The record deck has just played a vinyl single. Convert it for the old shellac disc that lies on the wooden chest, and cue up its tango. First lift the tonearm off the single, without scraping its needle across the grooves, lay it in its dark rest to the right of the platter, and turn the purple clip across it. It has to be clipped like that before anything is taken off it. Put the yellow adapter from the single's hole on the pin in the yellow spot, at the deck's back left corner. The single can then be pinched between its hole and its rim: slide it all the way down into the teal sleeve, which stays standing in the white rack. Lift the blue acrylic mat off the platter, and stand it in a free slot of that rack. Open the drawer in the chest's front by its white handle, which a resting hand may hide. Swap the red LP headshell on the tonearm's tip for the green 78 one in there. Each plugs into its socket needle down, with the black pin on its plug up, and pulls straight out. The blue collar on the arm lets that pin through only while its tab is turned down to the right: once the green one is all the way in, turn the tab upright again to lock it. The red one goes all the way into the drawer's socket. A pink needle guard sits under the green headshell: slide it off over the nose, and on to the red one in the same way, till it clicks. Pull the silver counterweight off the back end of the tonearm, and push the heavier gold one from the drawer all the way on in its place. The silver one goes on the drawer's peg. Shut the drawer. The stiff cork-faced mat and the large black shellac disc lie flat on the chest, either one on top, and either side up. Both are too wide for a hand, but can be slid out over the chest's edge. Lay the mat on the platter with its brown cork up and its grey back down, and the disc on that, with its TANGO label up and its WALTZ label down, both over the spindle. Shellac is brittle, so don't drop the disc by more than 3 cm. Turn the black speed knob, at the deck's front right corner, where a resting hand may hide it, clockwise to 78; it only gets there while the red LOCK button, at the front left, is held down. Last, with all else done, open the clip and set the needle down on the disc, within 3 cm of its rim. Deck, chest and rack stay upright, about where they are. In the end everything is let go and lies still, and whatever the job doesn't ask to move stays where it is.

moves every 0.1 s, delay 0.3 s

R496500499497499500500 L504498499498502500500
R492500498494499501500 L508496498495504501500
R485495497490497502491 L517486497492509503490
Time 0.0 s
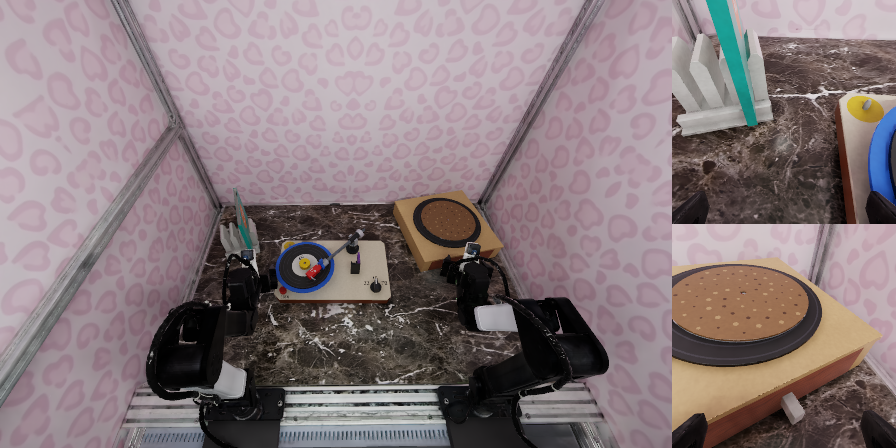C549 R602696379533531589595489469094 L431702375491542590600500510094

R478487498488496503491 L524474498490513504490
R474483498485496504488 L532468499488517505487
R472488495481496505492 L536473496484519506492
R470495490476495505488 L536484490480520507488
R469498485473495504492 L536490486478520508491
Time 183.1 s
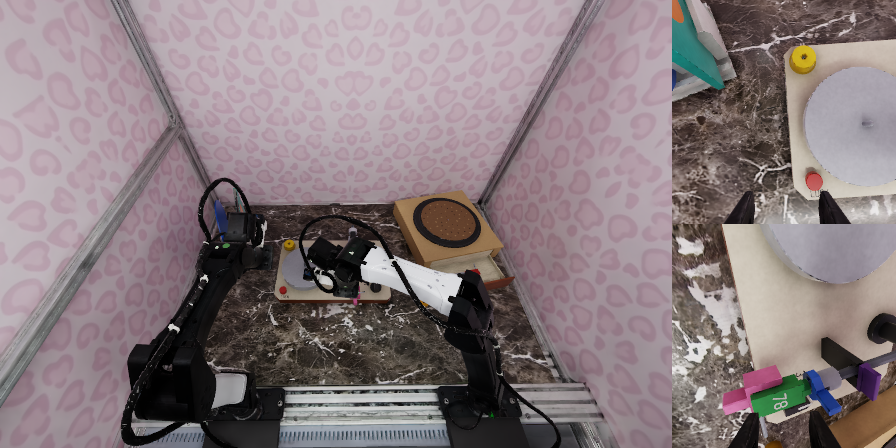C549 R504689352501594534507466594030 L443677367504584554600500493039

R522497495500474486500
R521497496499475486500
R521497496499475486500
R521498496499475486500
R522499495499474486500
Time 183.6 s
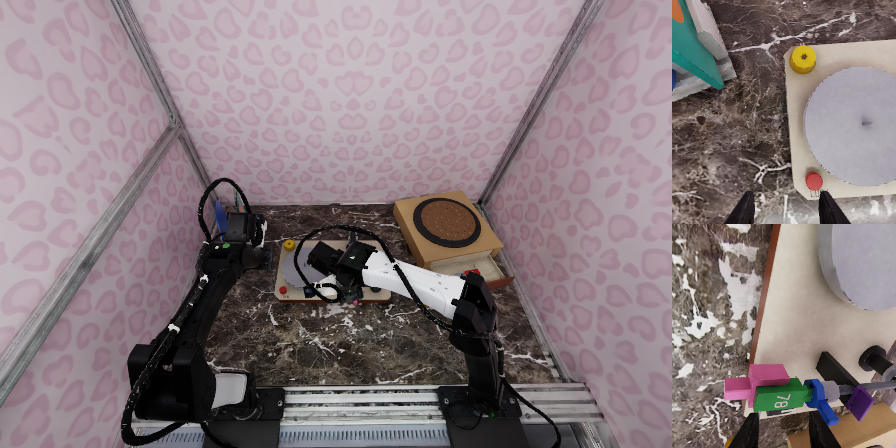C549 R504689349500594534473467591030 L443677367504584554600500493039

R523498494500474486500
R523498495500474486500
R522497495500475486500
R522498496500475486500
R522499495500475486500
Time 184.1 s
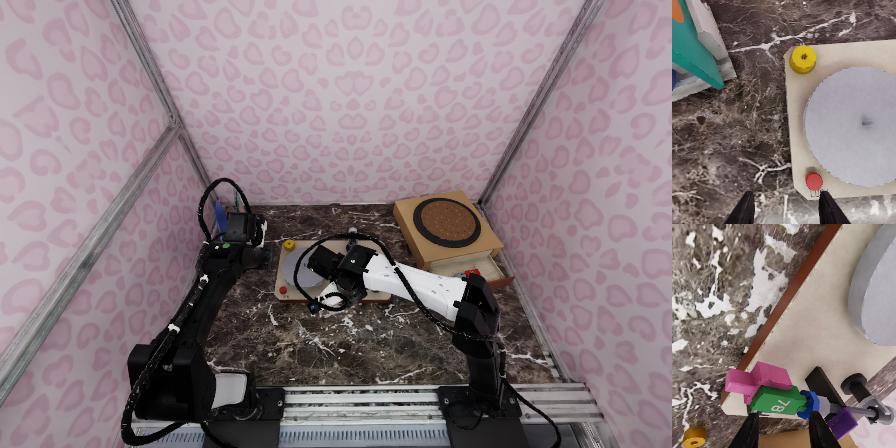C549 R504690347499594533443472577030 L443677367504584554600500493039

R523499495499474485500
R523499495500474485500
R523499495500474485500
R524499494500474485500
R524499495500474486500
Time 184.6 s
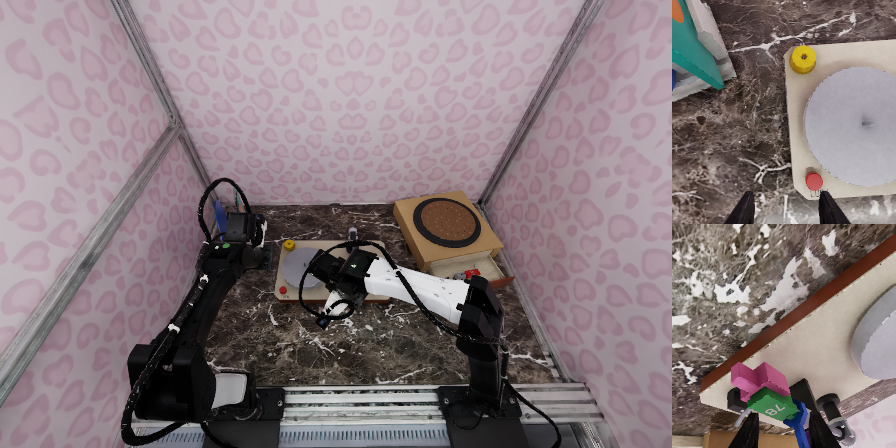C549 R504691345498594533419479555030 L443677367504584554600500493039

R524499495500475486500
R524500496500475485500
R523501496500476485500
R524504499500482487500
R525507501500489489500
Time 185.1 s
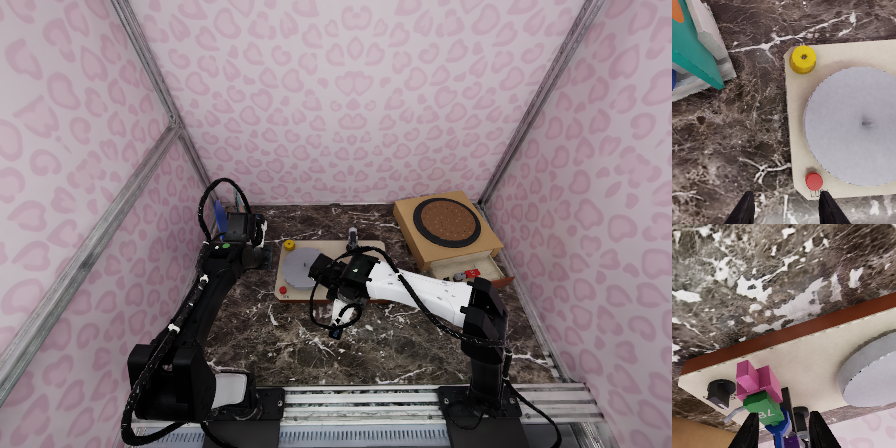C549 R504691342496595532404487526030 L443677367504584554600500493039

R525507503500494491500
R525507505500496492500
R525504505500498493500
R525502505500500493500
R525500504500501493500
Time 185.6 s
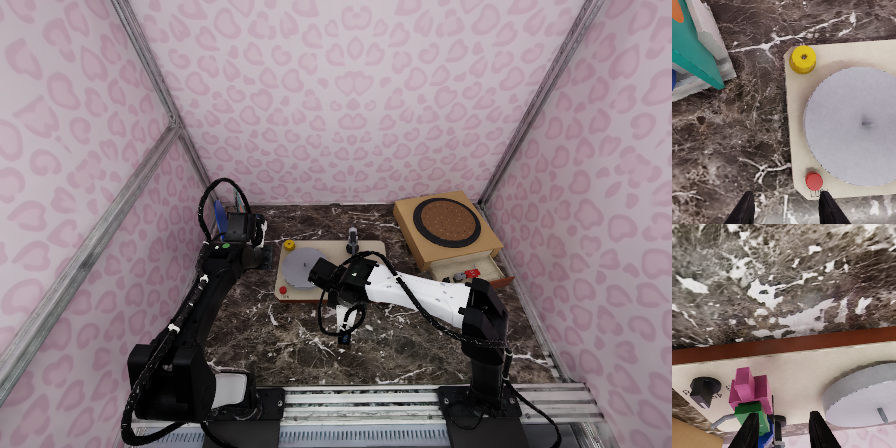C549 R504694341496595531400493507030 L443677367504584554600500493039

R526499504500501493500
R526499504500501493500
R527499504500501493500
R523499503500501493500
R517498503500501495500
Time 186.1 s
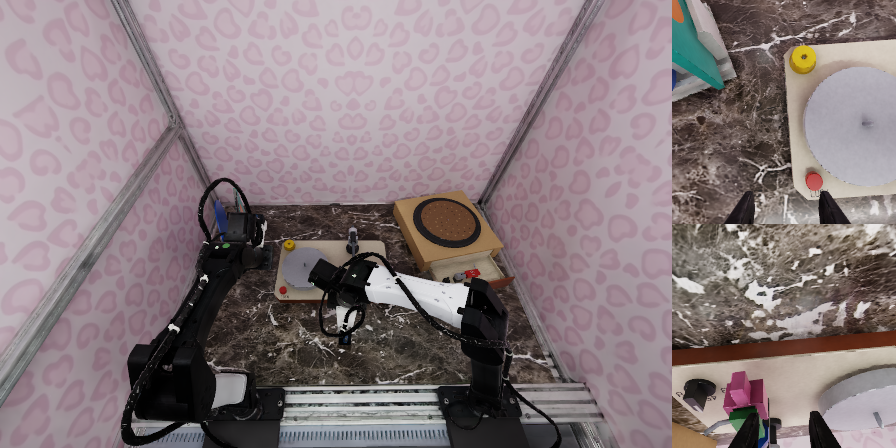C549 R503695341495595531400493505030 L443677367504584554600500493039

R511500501500501496500
R506501499
R503501499
hold
hold
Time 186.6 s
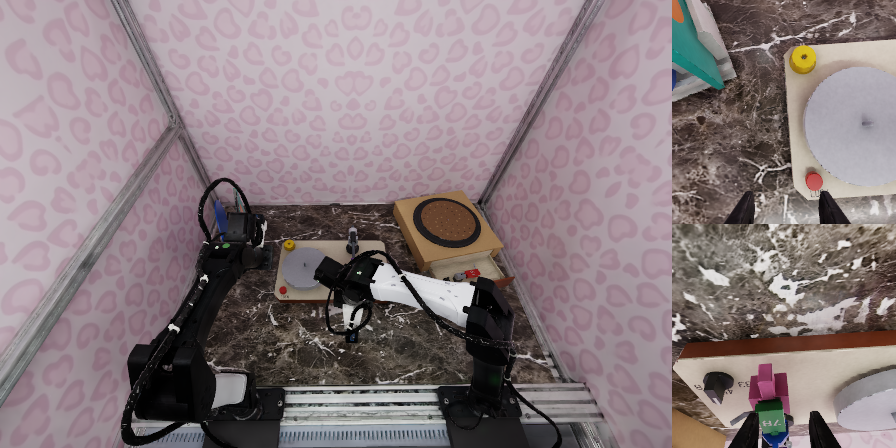C549 R509694342499595531400497505030 L443677367504584554600500493039

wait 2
R502505504501500499500
R505510507502501498500
R504509507
R501510509
R498510509
R498512508
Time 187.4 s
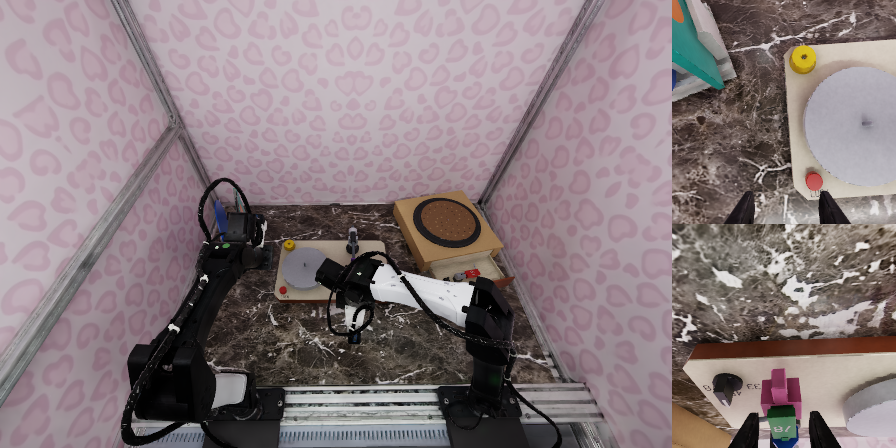C549 R511696342503595531400501506030 L443677367504584554600500493039

R497511507
R496511506
R495512506
R496514506
R497513506
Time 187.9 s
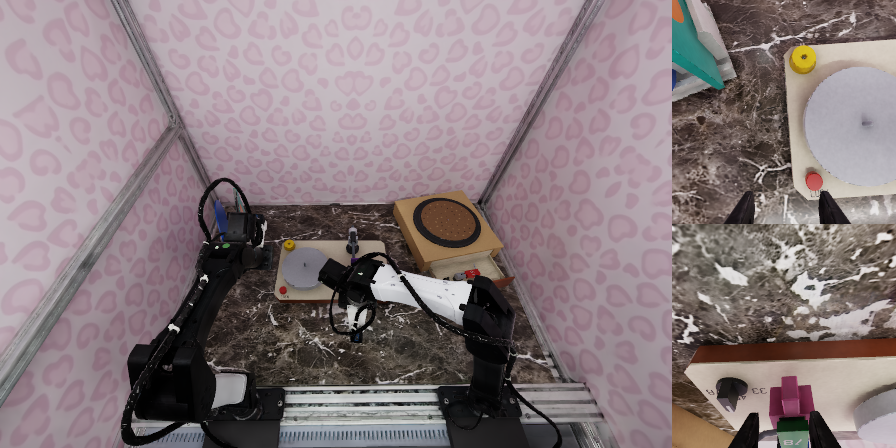C549 R512699344504595532400502507030 L443677367504584554600500493039

R497511505
R496510504
R496509503
R497509503
R497509502499499498495
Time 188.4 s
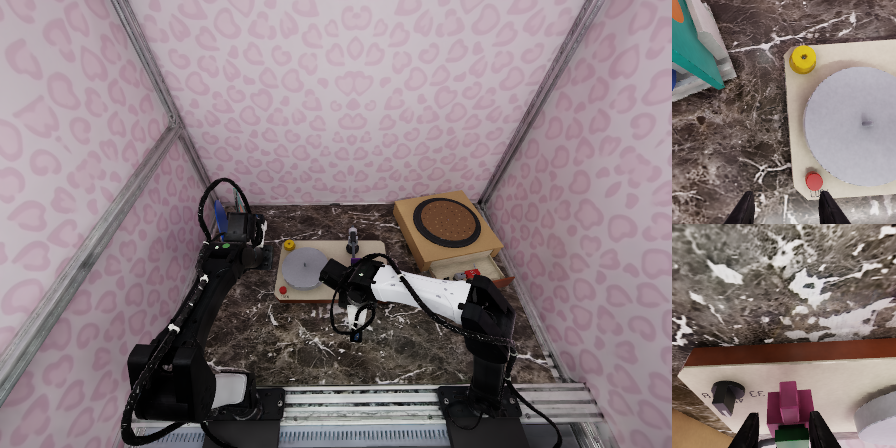C549 R512700345503594533400500507030 L443677367504584554600500493039

R498509502499499498495
R498507502499499498495
R498501502500500500495
R498497502501500501495
R498496502501500501495
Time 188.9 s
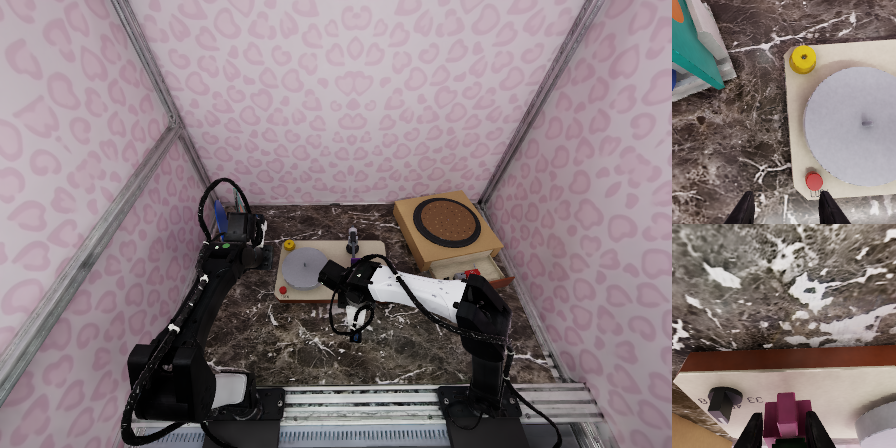C549 R512703345504595532400502507025 L443677367504584554600500493039

R498496501501500501495
R498497501501500501495
R498497501500499501495
R499498500500500501495
R499498500500499500495
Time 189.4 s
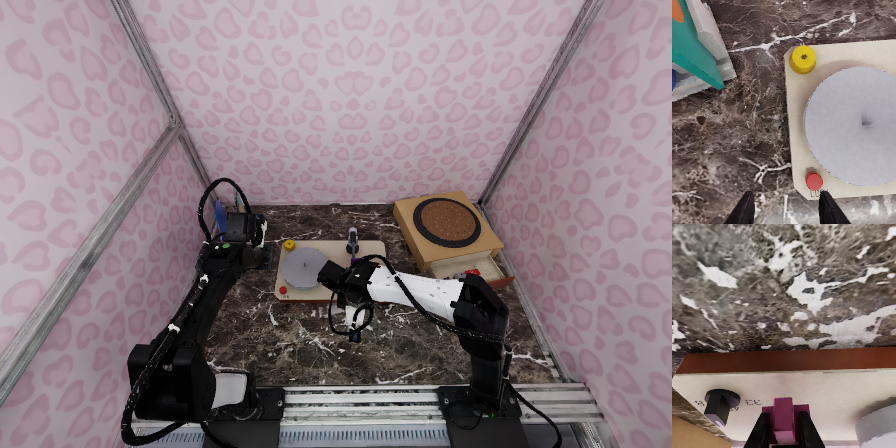C549 R512703345504594533400502507016 L443677367504584554600500493039

R500500499500499500495
R500499499500500500495
R501499500500500500495
R501500500500500500508
hold
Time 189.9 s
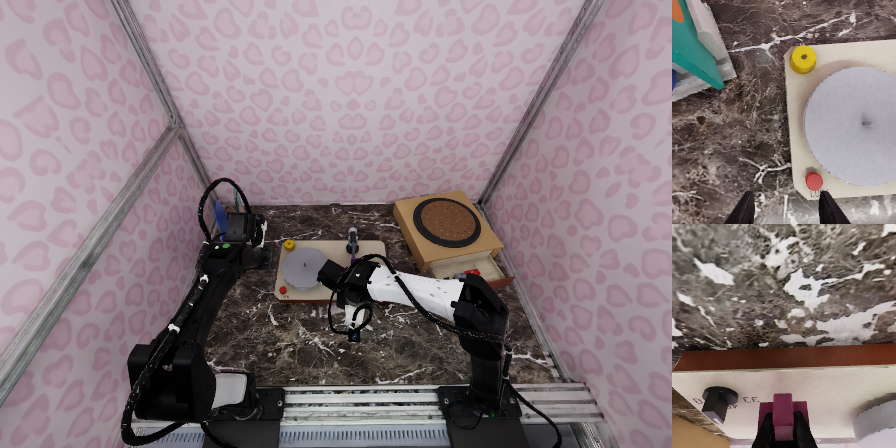C549 R511703346503594533400501506010 L443677367504584554600500493039

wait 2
R500500495498499500500
R499501490496499500500
R499501486496498500500
R500501482495497499500
R501500478497497499500
R502498475498497498500
R503498473498497498500
R504499477498498499500
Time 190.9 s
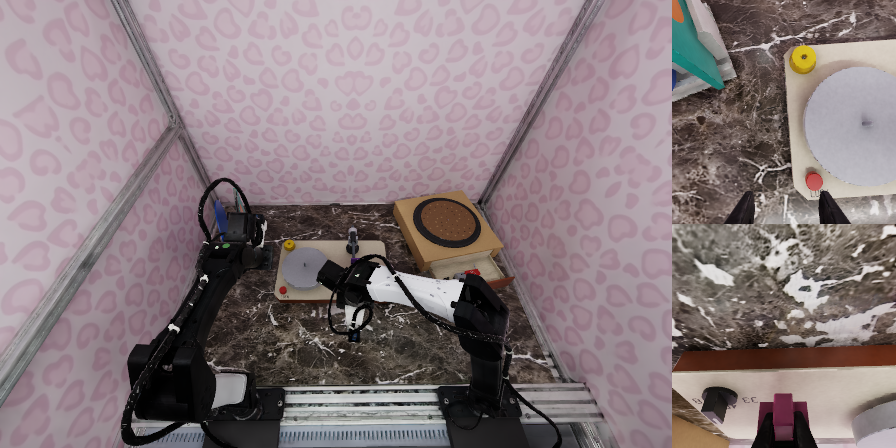C549 R511703345503594533400502506011 L443677367504584554600500493039

R504499482
R504499484
R503499483
R503499482
R504499485
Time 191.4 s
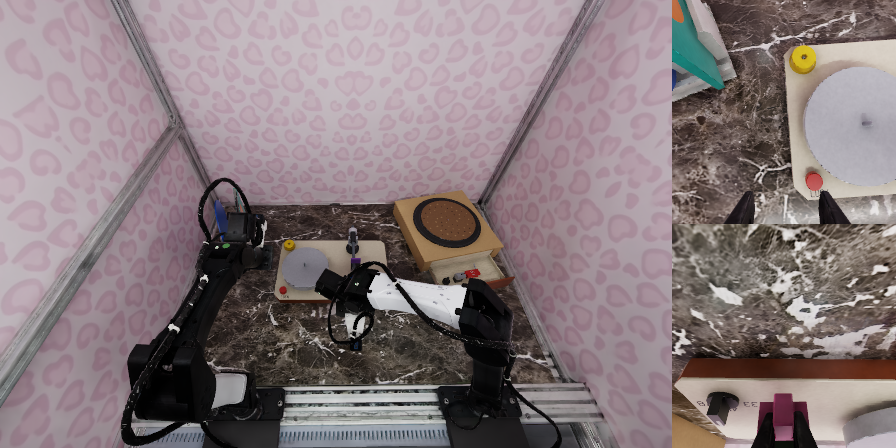C549 R511702340503594533400503502011 L443677367504584554600500493039

R504499489
R505499492
R505500493
R505500493
R505500493
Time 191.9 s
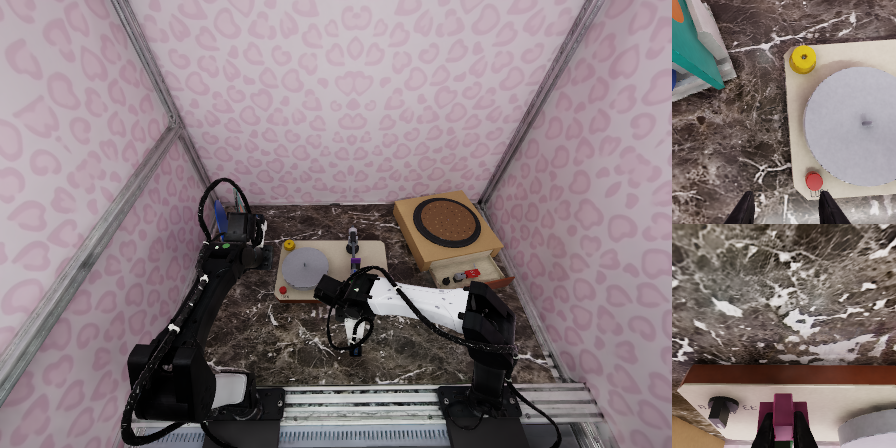C549 R510702337503594533400502502011 L443677367504584554600500493039

R504499494
R502500495
R501500497
R501501498
hold
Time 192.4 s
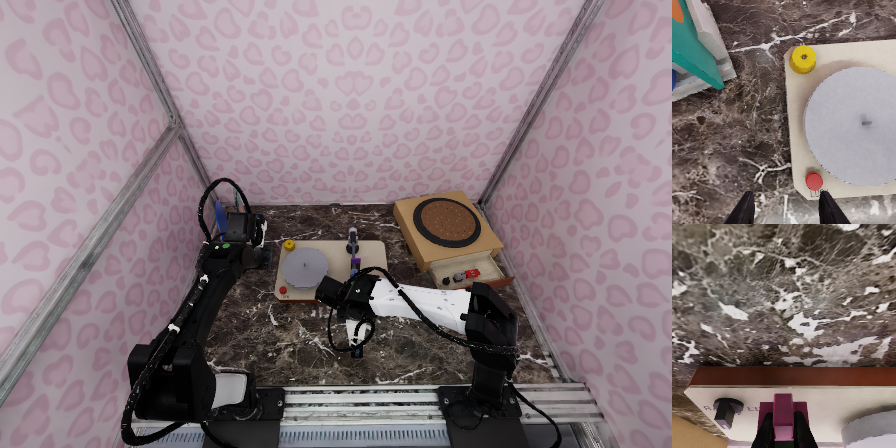C549 R511702335503594533400503502011 L443677367504584554600500493039

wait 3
R506497498 L505501504
R514495495 L511502507501499499500
R525489497501501500500 L522504514501498498500
R533483501500503501500 L531506521502498496500
R535482505500504501500 L532507525503497496500
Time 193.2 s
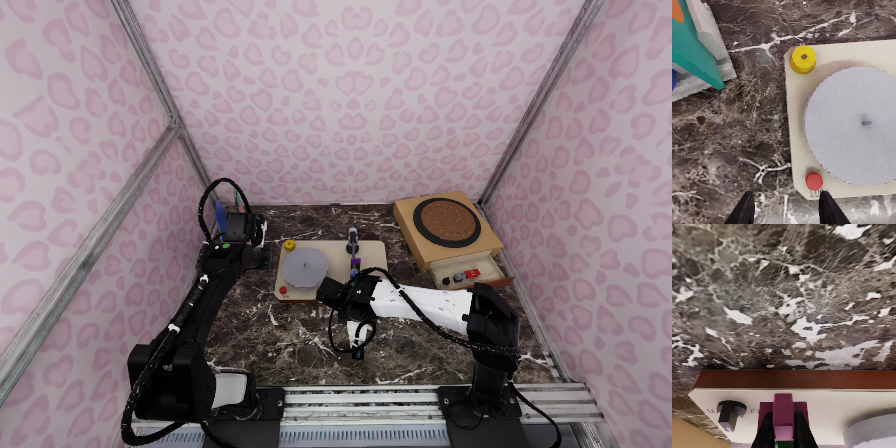C549 R513702334504595532400503502011 L444677367504584554600499493039

R530486508499509501500 L533502529505496495500
R523492507498512501500 L535498532507495494500
R518496506497514501500 L538496534507495494500
R517497506497516502500 L539497534507495493500
R517494507498517503500 L539498533507495493500
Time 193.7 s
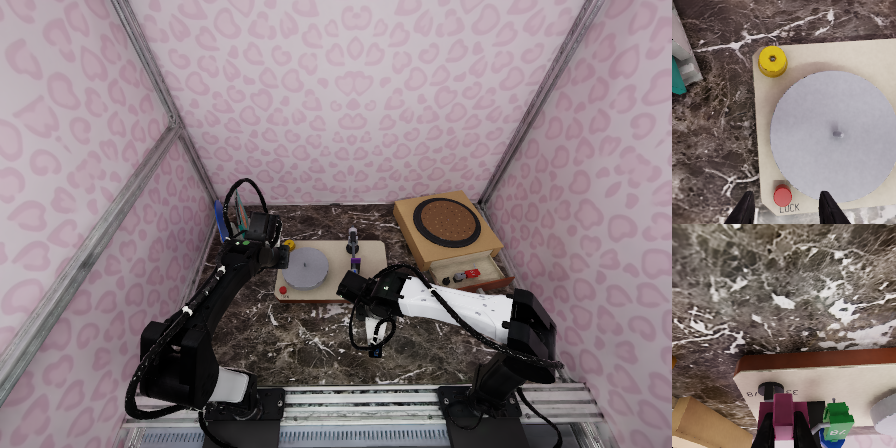C549 R524695334503595532400500509011 L455682372508585552600496492039

R515493507498518503500 L538498532507494493500
R515493506498518503500 L540498533507494493505
R514492507498518504500 L541498533507495493505
R513490508499518504500 L540498533506495493500
R512489509499519505500 L540499532506495493500
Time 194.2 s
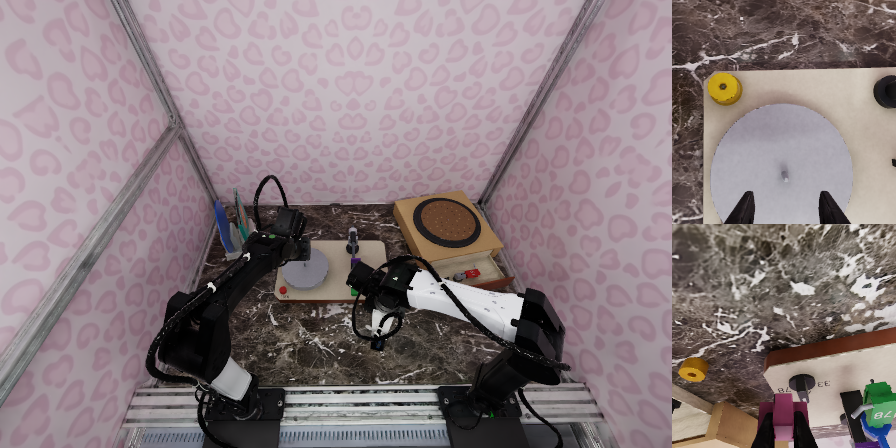C549 R531693336506596528404498528011 L470685380512583555599489494040

R511489509499519505500 L541499532506495493500
R511489509499519505500 L541500531506495493500
R511489509499518505500 L542501530506496493500
R511489509499519505500 L542501530506495493500
R511490509499518505500 L541501530506496494500
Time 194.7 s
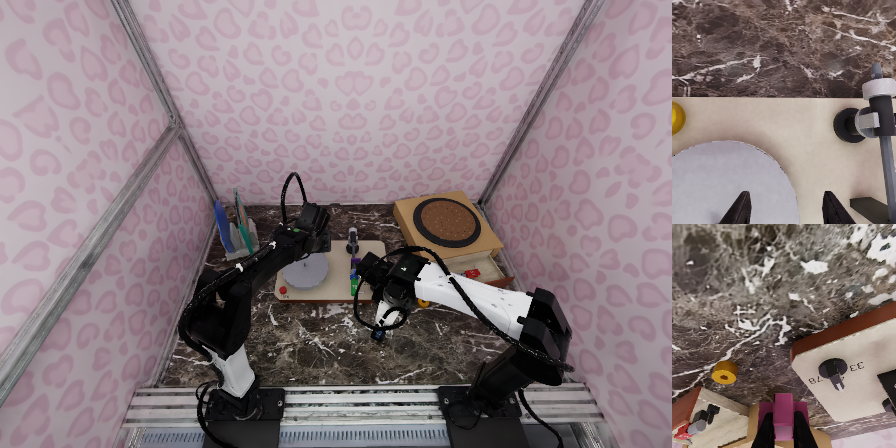C549 R537691338510596524413496549011 L486687390516580558598482497043

R512490509499519505500 L542501530506496494500
R513489509499520505500 L542502530505496493500
R511490509500518505500 L536502526505496494500
R512490509500520505500 L525505523504496496500
R514490510499523505500 L517508519503497497500
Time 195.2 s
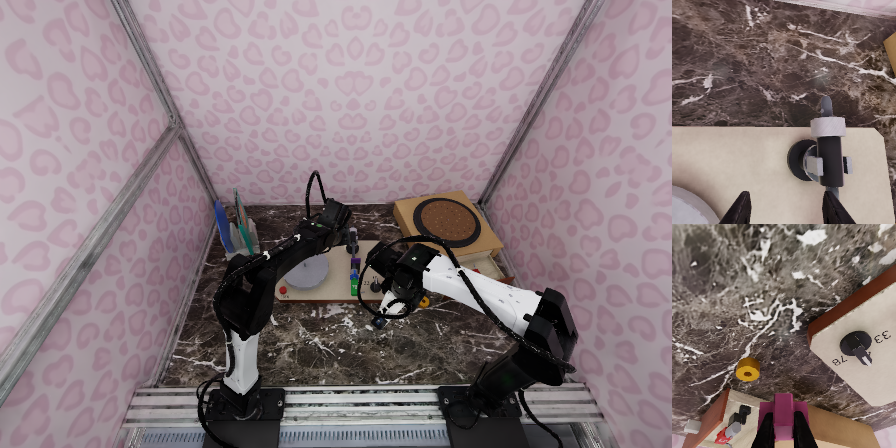C549 R543689340511597520426494567011 L501690399520577561597476498043

R516490511499526506500 L510505516503497498500
R517490512499527506500 L507502512503498499500
R517492511499527506500 L506498509503498499500
R517491511499526506500 L506496509504499499500
R517491511499526505500 L505497508504499499500
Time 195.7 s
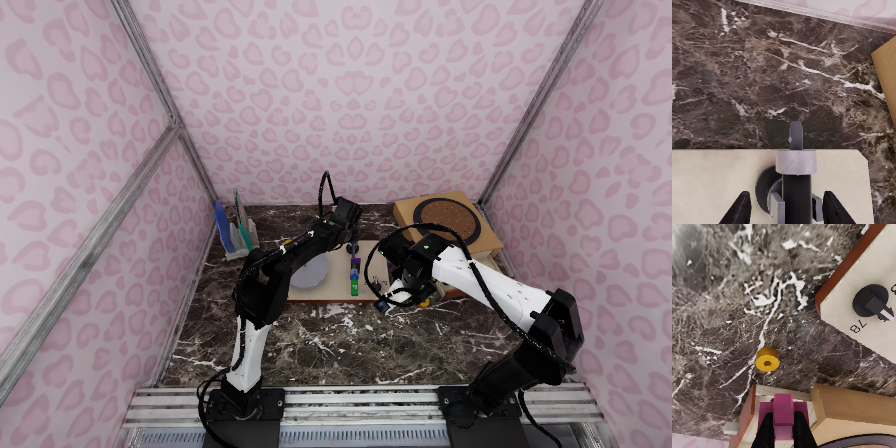C549 R550686343511598516448492585011 L508694405521576562596473500043

R517491511499527505500 L505498508503499499500
R516493511499527505500 L505499506
R517495510498527505500 L504500504
R517496511498527505500 L503500501
R516497511498527505500
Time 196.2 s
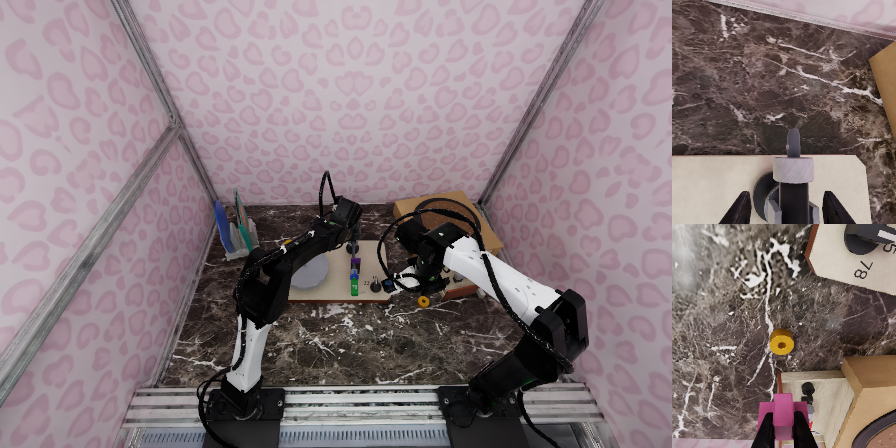C549 R558684347511599511479491597011 L509693406521574563596472500043

R516498512498527505500
R516500512497527505500
R516501513497527504500
R516502513497527504500
R516503513497527504500
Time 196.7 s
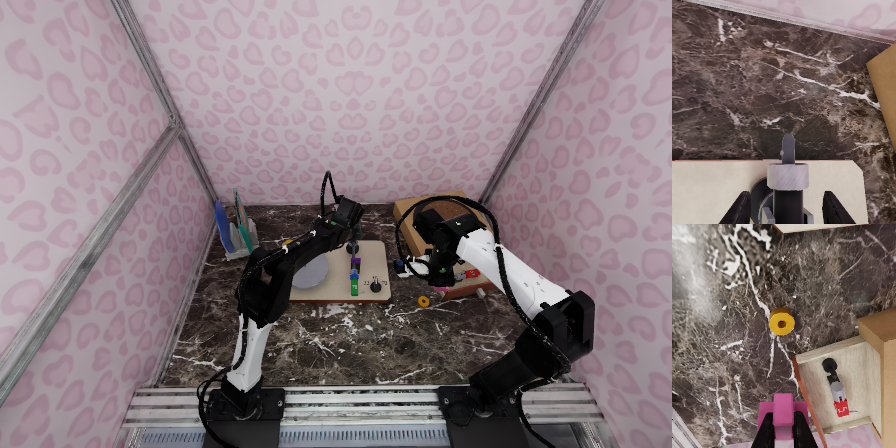C549 R567682350509599507513492599011 L510693407521573564596472500043

R516503513497527504500
R516503514497527504500
R516503514497527504500
R516504514497527504500
R516504513497527505500
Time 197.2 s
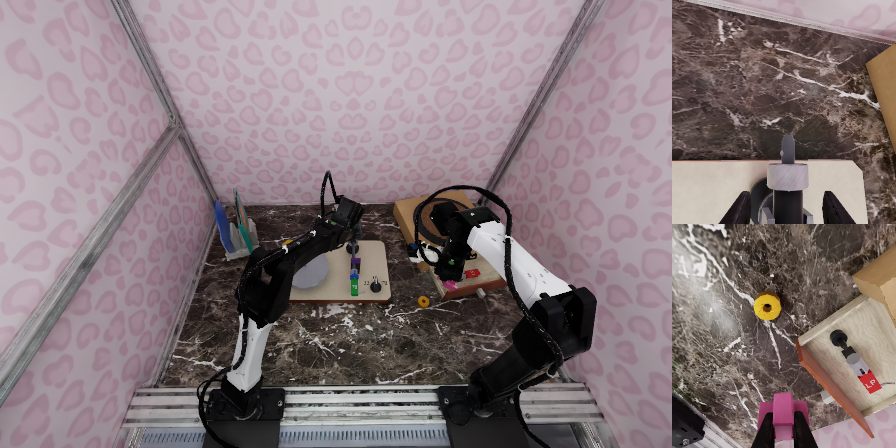C549 R575682353507600502546495589011 L510693407521573564596472500043

R516505513497527505500
R517505513497528504500
R517506514497528504500
R517506514497527504500
R517507514497527504500
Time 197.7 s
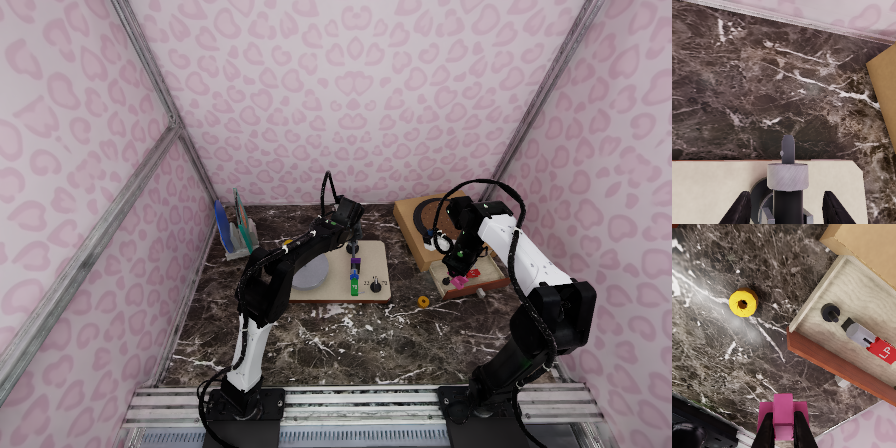C549 R583682356503600498573499568011 L510693407521573564596472500043

R517507515497527504500
R517508515496528504500
R517508515496528504500
R518509514496528504500
R518509513497528504500
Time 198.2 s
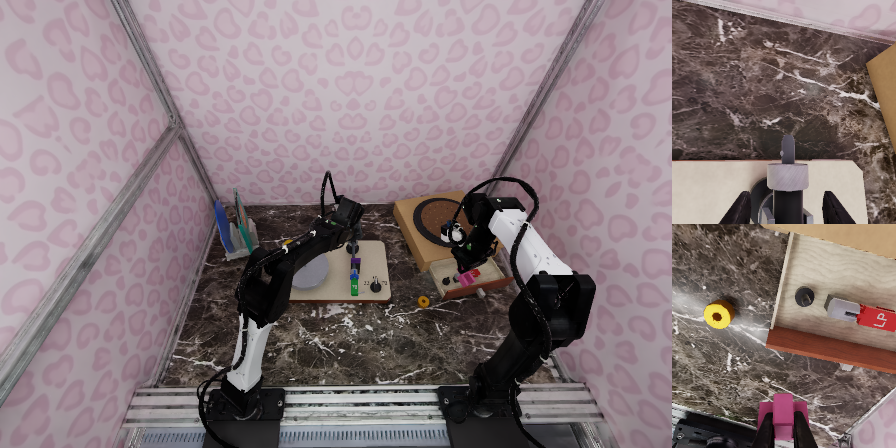C549 R591684360499600495592503540011 L510693407521573564596472500043

R518509513497528504500
R518510514497527505500
R518511515496527505500
R518512515496527505500
R518512514496528504500
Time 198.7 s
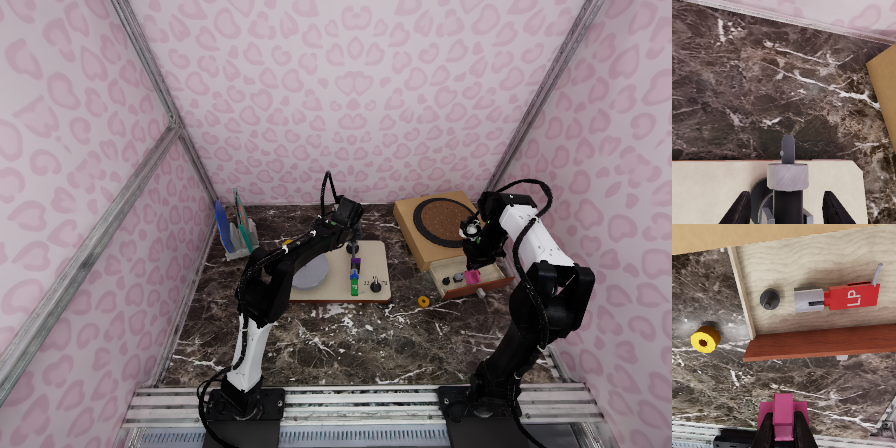C549 R599686363495600492600506506011 L510693407521573564596472500043

R518512513496528504500
R518512513496528504500
R519513514496528504500
R519514514496528505500
R519515514495528505500
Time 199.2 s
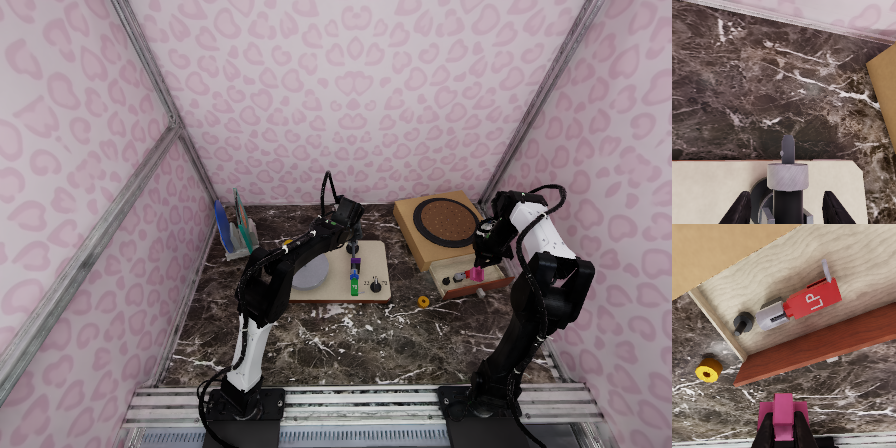C549 R607689367489599491596508473011 L510693407521573564596472500043

R519516514495528505500
R519516514495528505500
R519517513495528505500
R520517513495528505500
R520518512495528505500
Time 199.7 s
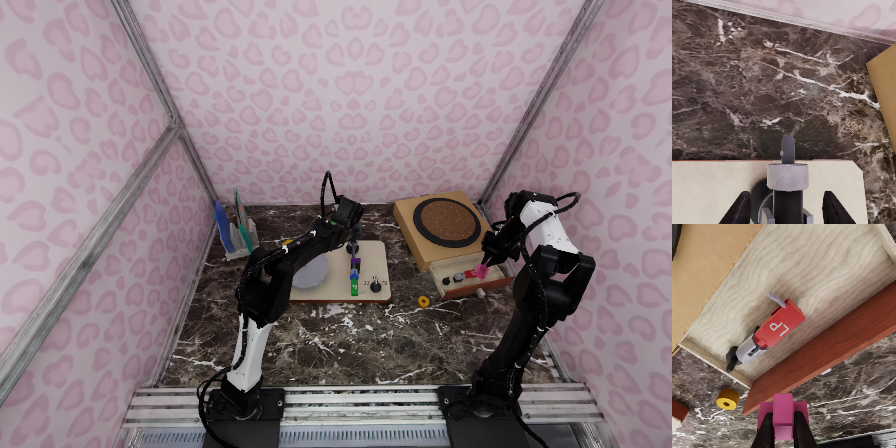C549 R615693371483598492581509442011 L510693407521573564596472500043

R520518512495528505500
R519518512495527505500
R517517512495525505500
R513515510496520504500
R511514508496518504500
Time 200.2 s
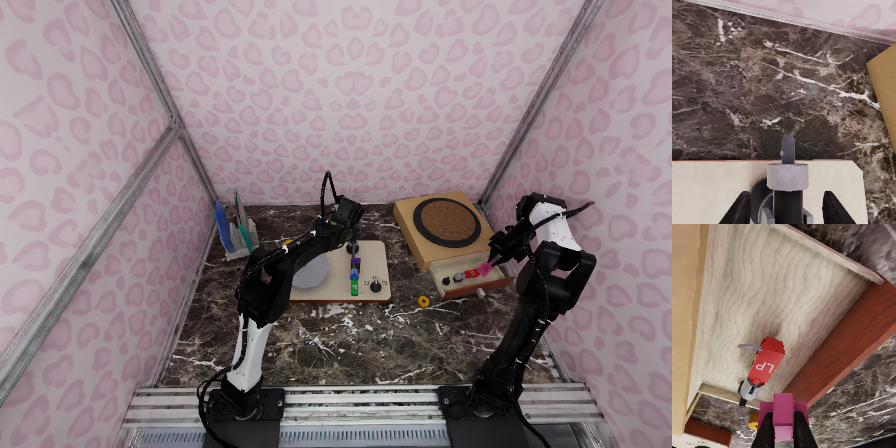C549 R623698375477597494557508418011 L510693407521573564596472500043

R509513507497515504500
R510512507497514504500
R510513506497513504500
R509512506498511503500
R508512505498510503500
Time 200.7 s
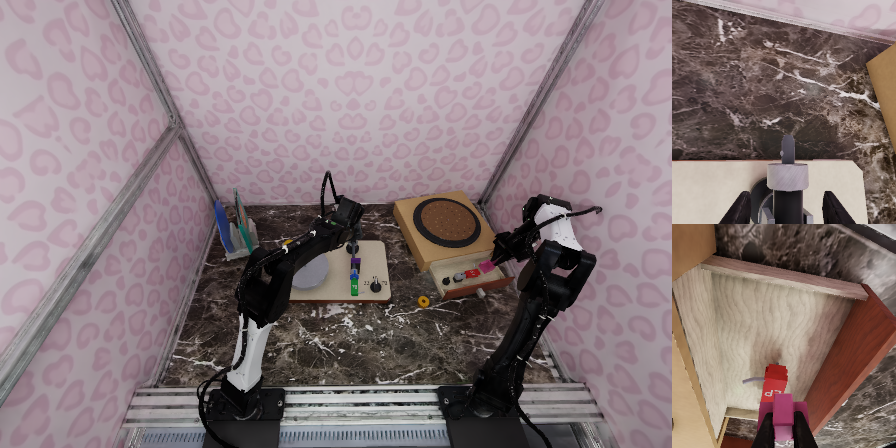C549 R627701377474596496537506407011 L510693407521573564596472500043

R509512506498510503500
R508512506498508503500
R506511505498505503500
R503509502499503503500
R502508502499502503500
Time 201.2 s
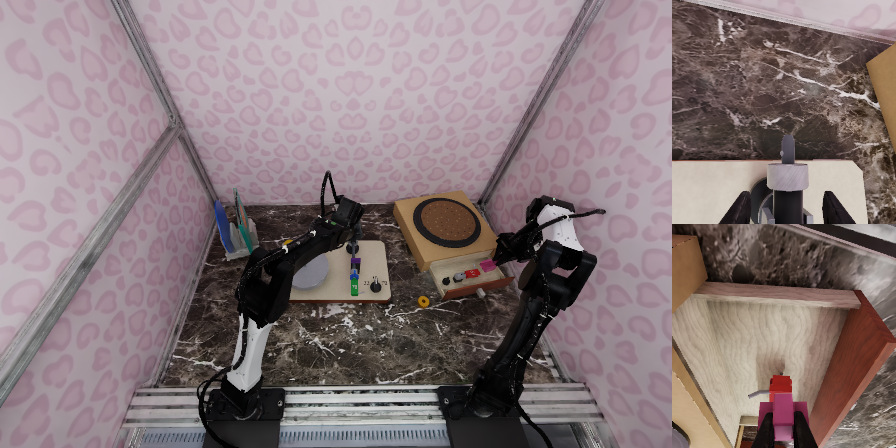C549 R630702379473596497526504403011 L510693407521573564596472500043

R502508501499502502500
R502508501499502502500
R502507501
R502506501
R501503502
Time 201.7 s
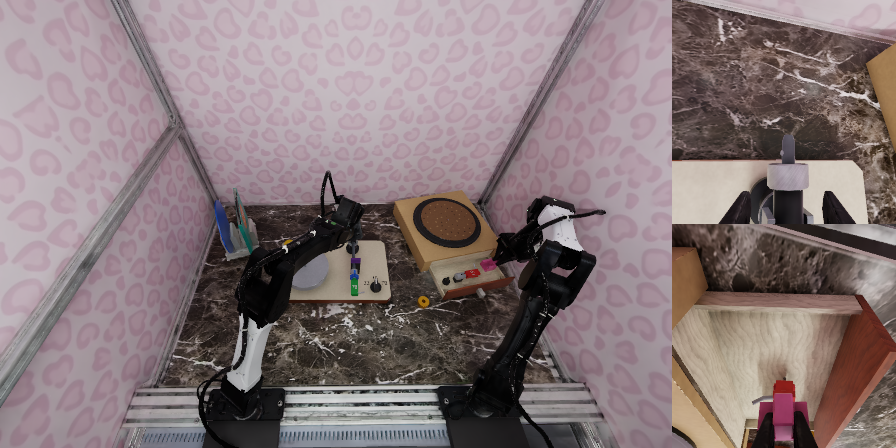C549 R630703379472596497523504403011 L510693407521574564596472500043

R501500502
R501498502
hold
hold
hold
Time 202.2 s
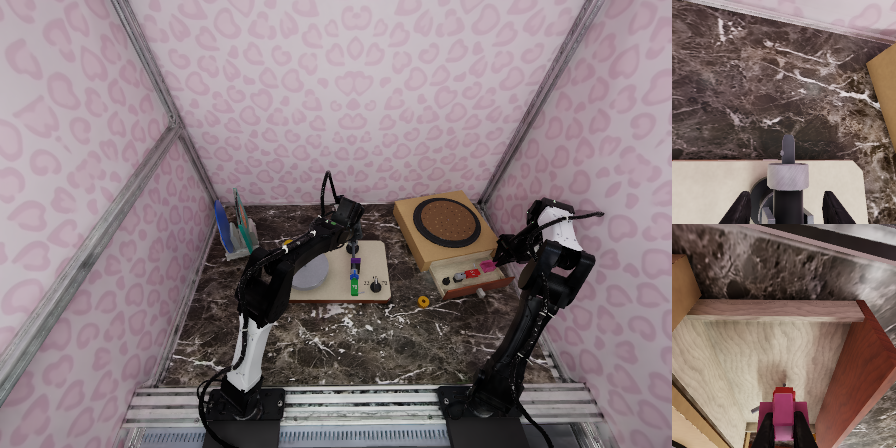C549 R631705379470595497522503402011 L510693407521574564596472500043

hold
R500505499499500501500 L501504504
R500510499497499501500 L503507507
R499516499496499502500 L504512511501500501500
R499519499495499502500 L504514513
R499513498496499501500 L503509511
R499510499 L503504512
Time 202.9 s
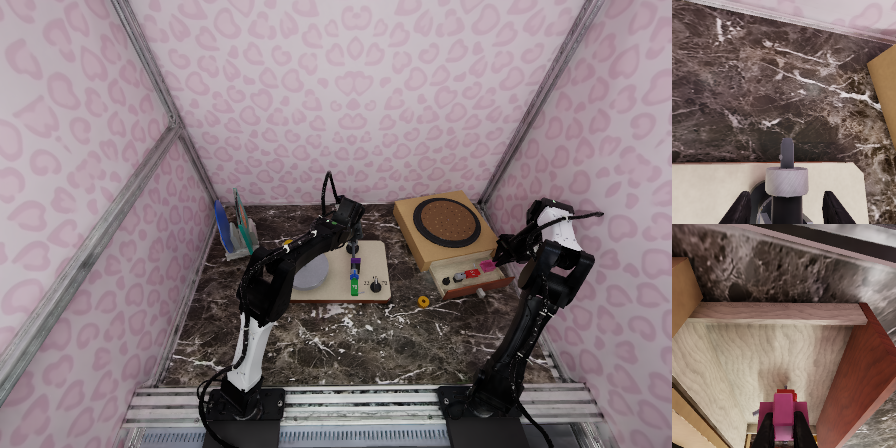C549 R631707380470595496522503402011 L510694408521574564596472500043

R500508499 L503500512503500499500
R500507499 L502498512503500499500
R500510498 L501498508503500499500
R499513497 L501498506
R499514497 L500497505
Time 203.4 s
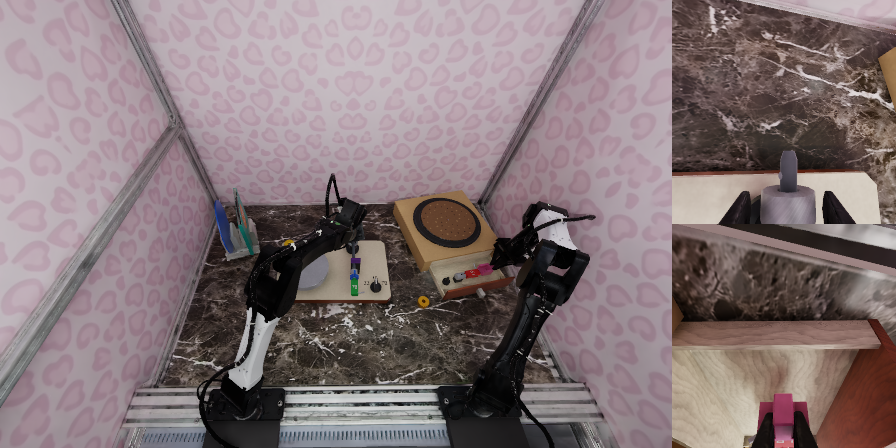C549 R631711380468595493521500402011 L512700410520575563596473501043

R499513498 L500497505
R500513498 L500497505
R500512498 L499498504
R500509498 L499499503501501500495
R499507498 L498500502501501500495
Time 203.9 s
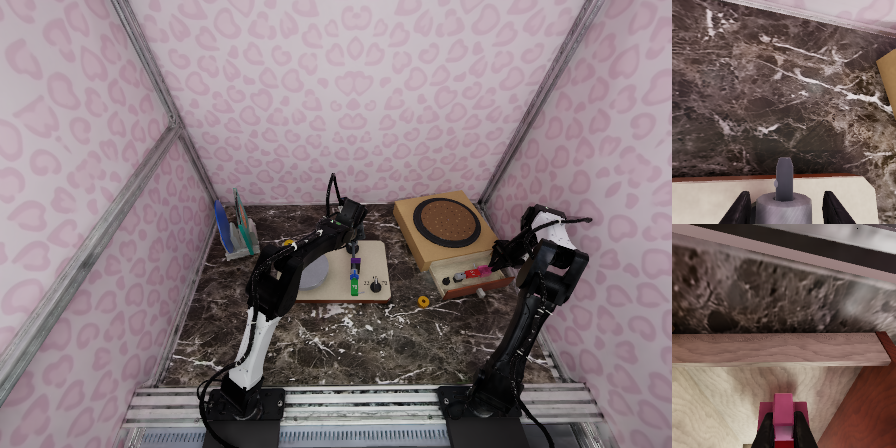C549 R631714380468595493522500402011 L512700411521574563596473501043

R499507497 L498501501500500501495
R499506497 L499502500500500500495
R499505496 L500502498499500500495
R499505496 L500502498499500501495
R499504497 L500502498499500501495
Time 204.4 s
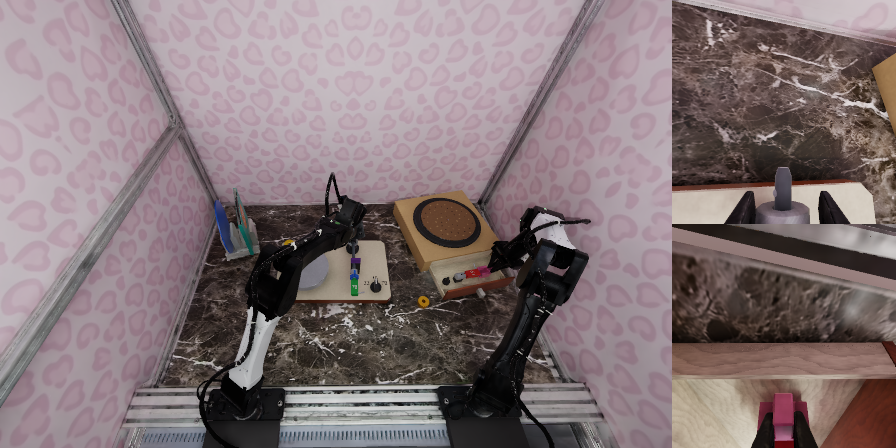C549 R631716380469595493522500402011 L512699412521573565596472500037

R500502499 L501502498499501500495
L501502498499500500495
L501502498499500500495
L501502498499500500495
L500502499499500500508
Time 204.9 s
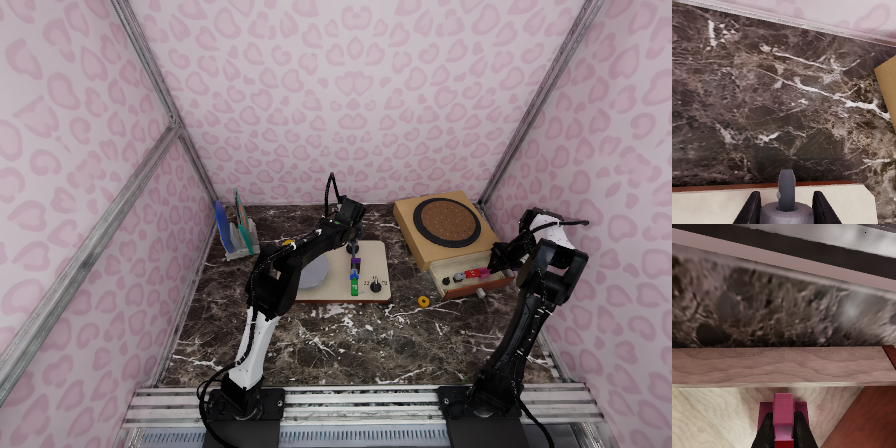C549 R631717379468595492522499402011 L512699413521573565596472500031

L500502499
L500502499
L500502499
hold
L500502499
